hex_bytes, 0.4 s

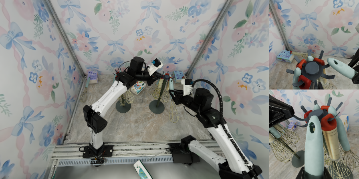R 245 549 402, -51 31 80, 85 34 41, 23. L 172 494 473, 94 25 22, 23 0 -97, 5. Camera 913, 2 80 60, 100 -3 0

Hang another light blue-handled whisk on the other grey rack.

7D1880866AD28FD701FFF8007FB7FE800800800FFF
